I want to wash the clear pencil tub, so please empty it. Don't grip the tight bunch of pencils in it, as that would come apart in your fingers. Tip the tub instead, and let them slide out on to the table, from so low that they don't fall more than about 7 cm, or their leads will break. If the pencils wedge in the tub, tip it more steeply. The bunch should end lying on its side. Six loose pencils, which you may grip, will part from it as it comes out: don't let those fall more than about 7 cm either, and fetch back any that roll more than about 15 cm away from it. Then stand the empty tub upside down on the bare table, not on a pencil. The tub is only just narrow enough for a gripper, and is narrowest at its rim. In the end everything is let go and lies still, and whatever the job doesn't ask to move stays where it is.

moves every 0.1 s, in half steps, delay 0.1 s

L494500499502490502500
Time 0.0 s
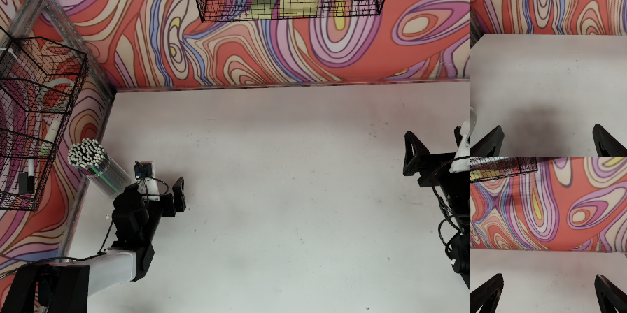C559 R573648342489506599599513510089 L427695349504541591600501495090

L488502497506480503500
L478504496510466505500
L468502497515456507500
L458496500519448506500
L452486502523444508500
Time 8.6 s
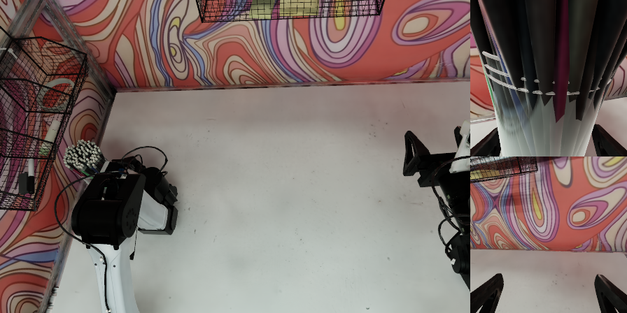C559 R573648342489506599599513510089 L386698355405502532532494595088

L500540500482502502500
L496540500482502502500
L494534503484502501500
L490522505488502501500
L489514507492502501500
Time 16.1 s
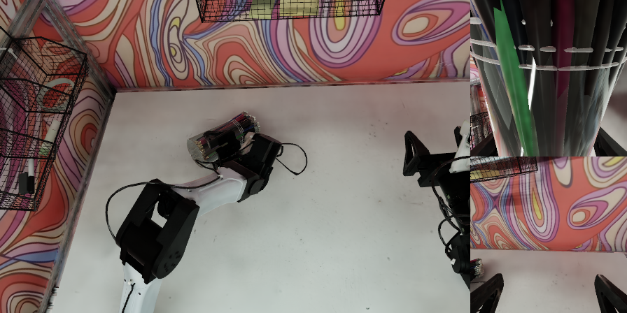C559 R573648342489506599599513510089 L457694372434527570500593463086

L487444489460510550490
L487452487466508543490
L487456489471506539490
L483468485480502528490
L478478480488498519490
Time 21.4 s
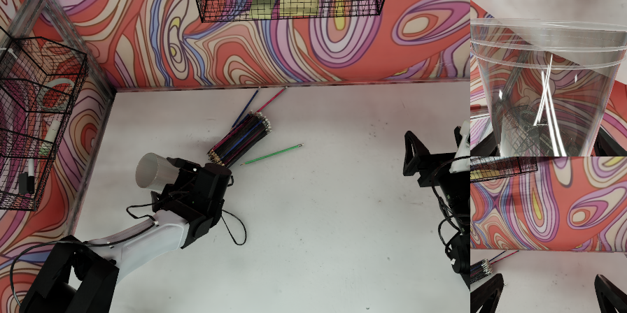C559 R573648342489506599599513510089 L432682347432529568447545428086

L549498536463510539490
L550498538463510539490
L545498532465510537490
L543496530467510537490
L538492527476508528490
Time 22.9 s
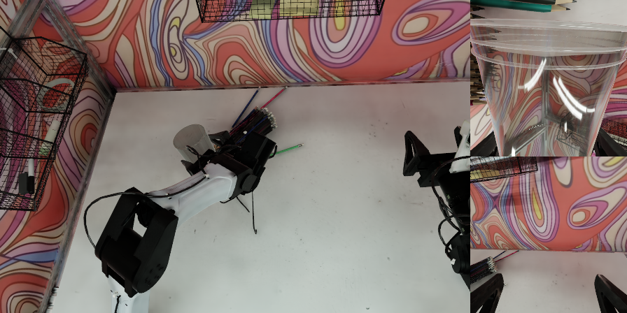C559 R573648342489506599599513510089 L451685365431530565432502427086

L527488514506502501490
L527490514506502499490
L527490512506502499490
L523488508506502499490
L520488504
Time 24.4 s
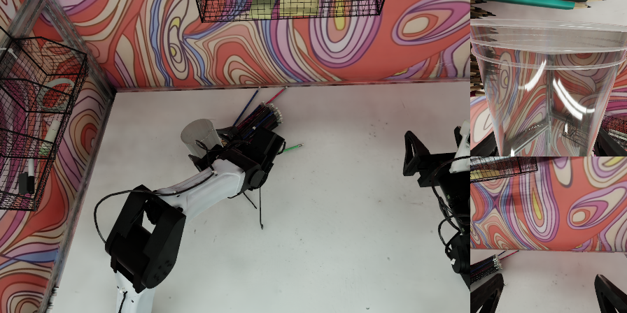C559 R573648342489506599599513510089 L456684367431528567431503428086

L478502480
L458504461498498502490
L439504441498496502490
L432486436500496500490
L443480449
L439484451502496498490
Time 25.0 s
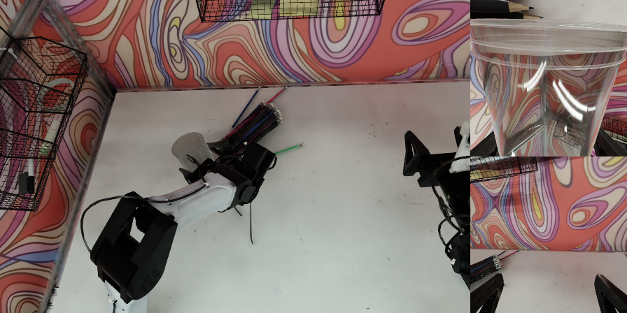C559 R573648342489506599599513510089 L448686358430528566431499427086

L437490449502494498490
L444494453
L444492453
L444490453502496498490
L457500464
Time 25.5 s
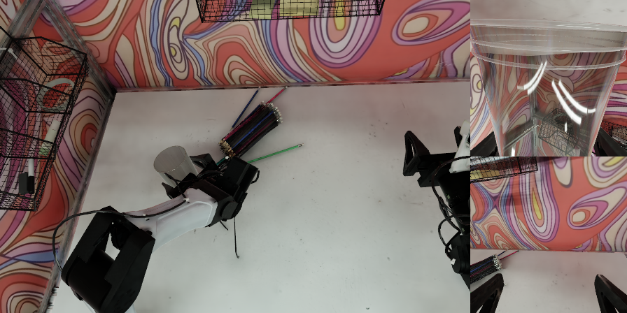C559 R573648342489506599599513510089 L438686349428528564434499425086

L472510480
L487516493
L489520493
L490516495
L489516493494500503490
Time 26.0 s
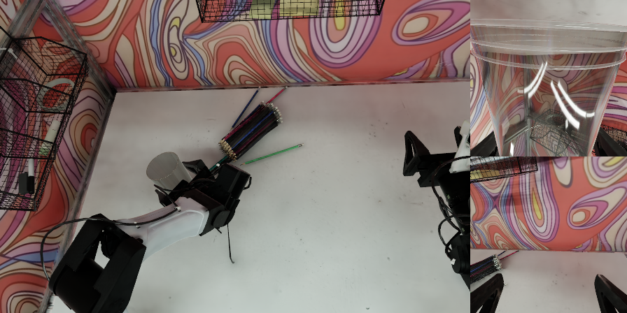C559 R573648342489506599599513510089 L435687347428528564434503425086

L495522486488500497514
L502530478483500491500
L515538469477500484500
L527542463472502476500
L538542454470502475500
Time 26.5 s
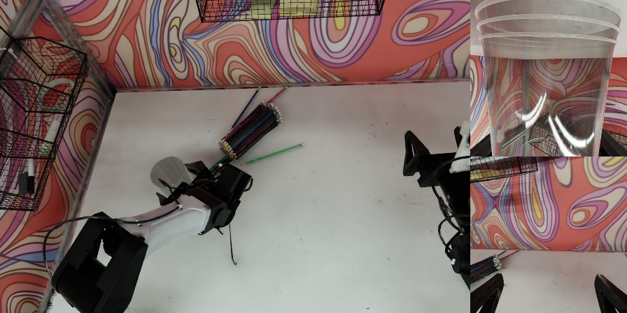C559 R573648342489506599599513510089 L436689345429533562435503424088

L539542444468502475500
L541534438472500482500
L535526437477498490500
L521518446482496496500
L521492446486496501500
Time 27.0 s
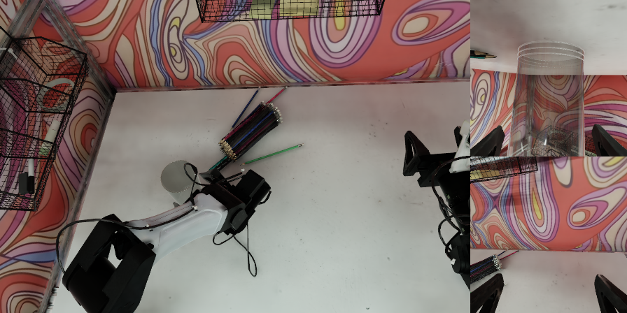C559 R573648342489506599599513510089 L447691339435546561434505425089

L523468444490496505500
L514470453490496505500
L499486462489496507500
L479504472487494509500
L476508478487496507500
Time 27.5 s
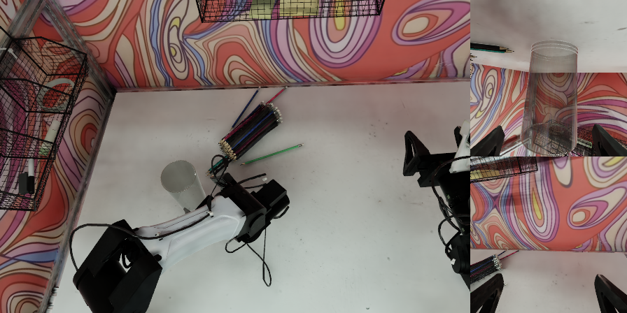C559 R573648342489506599599513510089 L454686334436546562433507426089

L480508484488496505500
L483506485488498505500
L485506487490498505500
L489506489492498503500
L493506493
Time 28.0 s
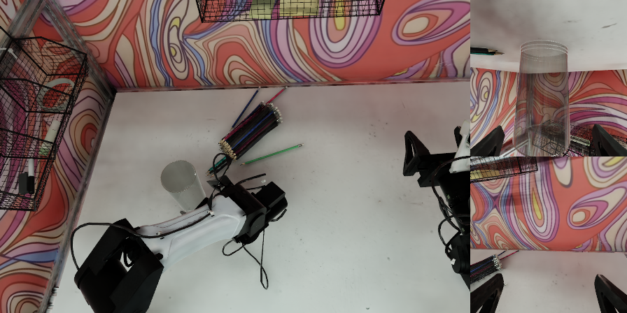C559 R573648342489506599599513510089 L452687332434547559434503425089

L495504494
L496504496
hold
hold
hold
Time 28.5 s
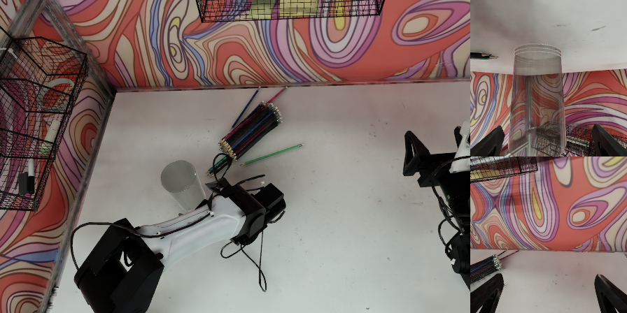C559 R573648342489506599599513510089 L451688331433548557435500424089

L502498502
L502498502
hold
hold
hold
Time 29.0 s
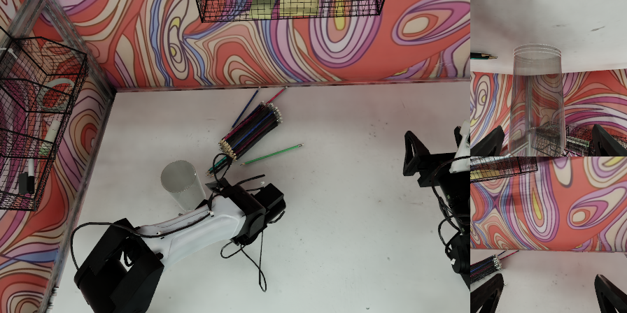C559 R573648342489506599599513510089 L451688331433548557435500424089

hold
hold
hold
hold
hold
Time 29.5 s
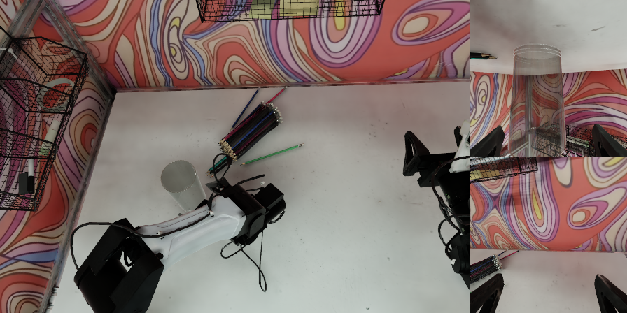C559 R573648342489506599599513510089 L451688331433548557435500424089

hold
hold
hold
hold
hold
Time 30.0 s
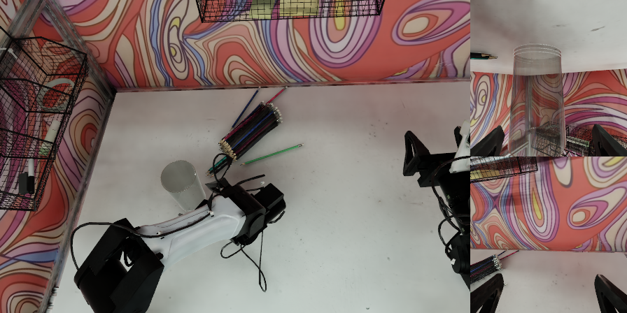C559 R573648342489506599599513510089 L451688331433548557435500424089

done
